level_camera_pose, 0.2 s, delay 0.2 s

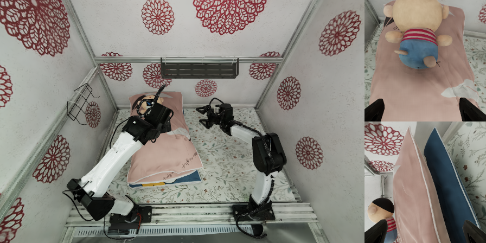R 113 689 636, -77 31 56, 28 95 -14, 92. L -125 553 453, -12 67 73, 98 -2 19, 92. Camera 882, 0 76 65, 100 -1 0
R528672409423531556528595486092 L469638363488567573598498519092

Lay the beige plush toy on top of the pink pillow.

L468638359486566574598499520092
